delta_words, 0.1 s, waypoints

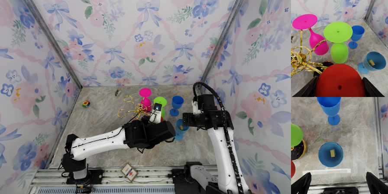R 249 608 333, 2 89 45, 100 0 -5, 92. L 48 564 316, 24 55 80, 95 2 -30, 74. Camera 879, -1 77 64, 100 1 0

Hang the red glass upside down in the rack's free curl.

R up 1 tipaway 0 close 1 L left 1 down 1 tipaway 0 open 14
